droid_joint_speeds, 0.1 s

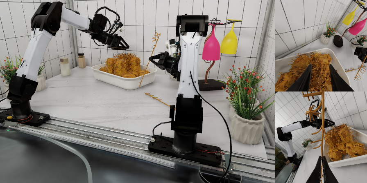R joints 8 124 57 80 -67 49, 426 -82 165, 24 97 7, 79 -16 -59, 3. L joints -8 124 105 -16 41 5, 558 108 190, 49 -74 -45, -70 -65 30, 41. Camera -503 -342 385, 87 31 -37, 34 -94 -1

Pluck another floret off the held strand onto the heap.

[0.00, 0.00, 0.00, 0.00, 0.00, 0.00, 1.00, -0.20, -0.09, 0.01, -0.04, 0.03, -0.24, 0.55]
